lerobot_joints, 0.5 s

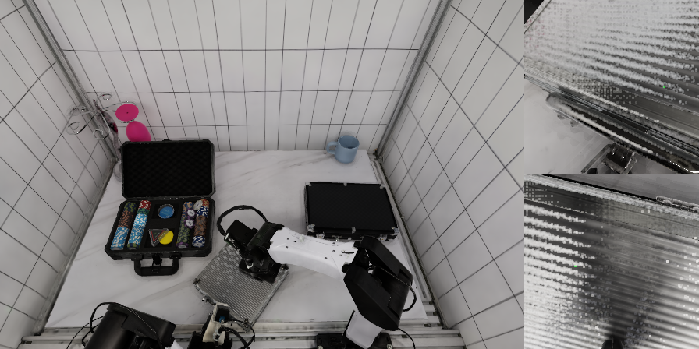R joints 55 95 64 -52 0 80, 178 -48 79, 7 8 -99, -42 -90 -10, 0. L joints -107 114 50 -61 -52 -106, 70 81 30, 84 9 -53, -12 -93 -34, 13. Camera -126 -59 881, 65 -1 -76, -1 -100 -1
{"right_j1.pos": 55.2, "right_j2.pos": 95.0, "right_j3.pos": 64.4, "right_j4.pos": -52.5, "right_j5.pos": -0.4, "right_j6.pos": 79.9, "right_grip.pos": 0, "left_j1.pos": -107.5, "left_j2.pos": 113.9, "left_j3.pos": 50.4, "left_j4.pos": -60.6, "left_j5.pos": -51.6, "left_j6.pos": -106.4, "left_grip.pos": 15}

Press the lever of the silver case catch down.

{"right_j1.pos": 55.2, "right_j2.pos": 97.7, "right_j3.pos": 62.1, "right_j4.pos": -52.9, "right_j5.pos": -0.8, "right_j6.pos": 79.2, "right_grip.pos": 0, "left_j1.pos": -106.2, "left_j2.pos": 111.5, "left_j3.pos": 49.3, "left_j4.pos": -57.9, "left_j5.pos": -50.6, "left_j6.pos": -101.4, "left_grip.pos": 14}
